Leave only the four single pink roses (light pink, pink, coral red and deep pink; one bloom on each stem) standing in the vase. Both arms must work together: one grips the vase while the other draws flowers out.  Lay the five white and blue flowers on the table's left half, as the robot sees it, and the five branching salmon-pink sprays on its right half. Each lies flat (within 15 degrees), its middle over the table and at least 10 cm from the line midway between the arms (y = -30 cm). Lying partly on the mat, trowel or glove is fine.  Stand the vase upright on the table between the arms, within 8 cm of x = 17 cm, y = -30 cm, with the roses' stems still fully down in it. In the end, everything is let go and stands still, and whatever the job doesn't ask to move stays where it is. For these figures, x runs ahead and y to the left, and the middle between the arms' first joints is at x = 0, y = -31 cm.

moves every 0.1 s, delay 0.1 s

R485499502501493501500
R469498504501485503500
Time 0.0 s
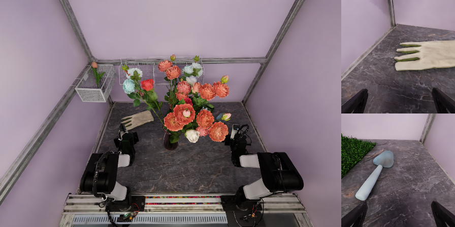C550 R603702380520535592598490483093 L422703374455537581589507545094

R470497503501486503500
R462495504502482503500
R457493503503480503500
R464492503503483503500
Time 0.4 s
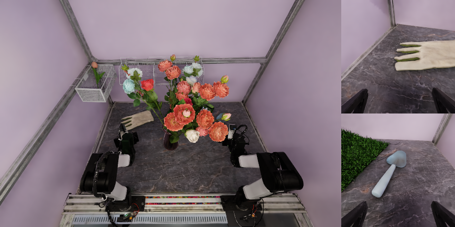C550 R593703381504536593600494498093 L422703374455537581589507545094

R461490502504480503500
R458487502505479504500
R464487503505482503500
R459484502506480503500
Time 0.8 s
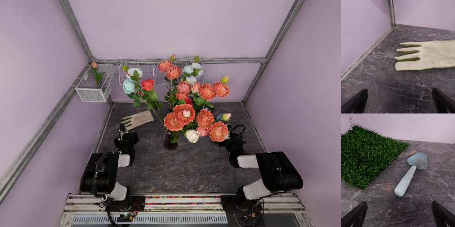C550 R582703380486536592599498516093 L422703374455537581589507545094

R457482503506478504500
R464482504507482503500
R461480504507481504500
R456481502507479504500
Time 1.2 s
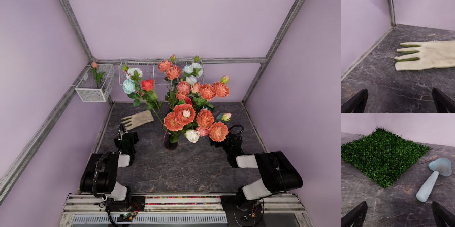C550 R574702379471534589595501531093 L422703374455537581589507545094

R461481503507482504500
R458480502507480504500
R455480501507478505500
R462481501507482504500
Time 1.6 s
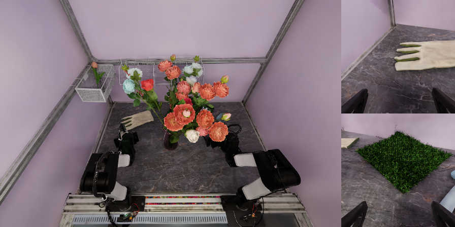C550 R561700379452531582587504549093 L422703374455537581589507545094

R459481499507480504500
R457480498507478505500
R451479497508474506500
R450478495508472506500
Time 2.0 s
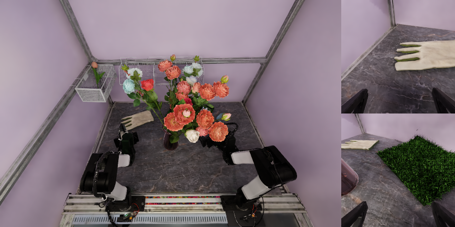C550 R549698378436527572576507565093 L422703374455537581589507545094

R451478492508471506500
R452478491508471506500
R454479489508470507500
R457481487507470507500
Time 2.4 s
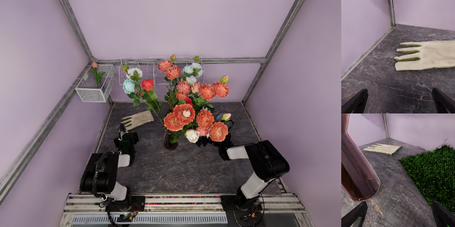C550 R536694376418521553555509583093 L422703374455537581589507545094

R460482486507470507500
R462482485508471506500
R472485488507478505500
R476487488506479505500
